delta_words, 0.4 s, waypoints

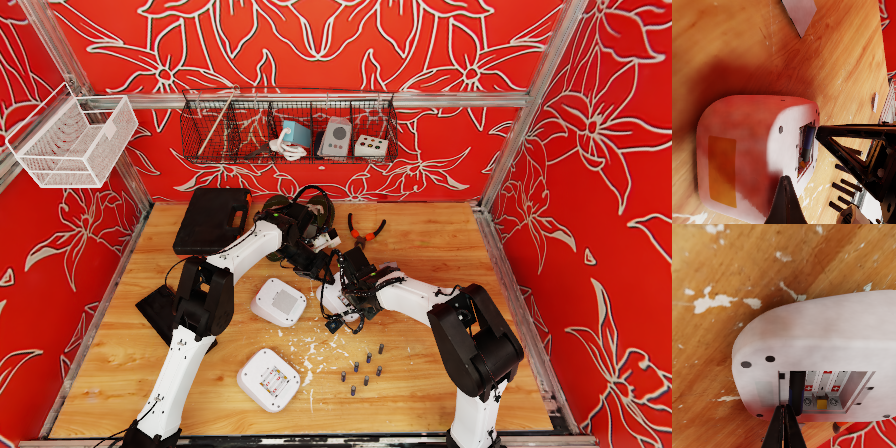R 64 830 471, -7 91 40, -67 -34 66, 0. L -13 807 517, 67 71 -21, 55 -67 -50, 0. Camera 873, 0 75 67, 100 0 0

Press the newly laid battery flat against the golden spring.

R left 4 up 5 away 6 tipleft 1 L left 7 down 22 tipnear 1 tipleft 3
